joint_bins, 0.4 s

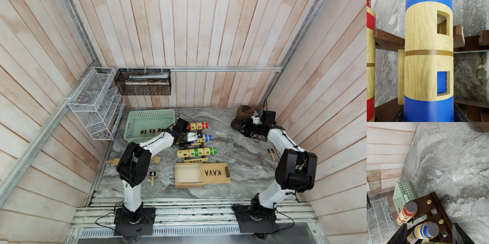R joints -12 97 70 -23 -41 50, 439 -285 174, 61 55 -57, -41 -40 -82, 49. L joints -33 110 79 -23 9 55, 398 15 101, 40 -44 -80, -91 -7 -41, 46. Camera -118 62 904, 63 -1 -77, -2 -100 0

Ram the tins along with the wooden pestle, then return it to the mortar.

118 118 139 130 164 108 136 128 128 128 128 128 128 94
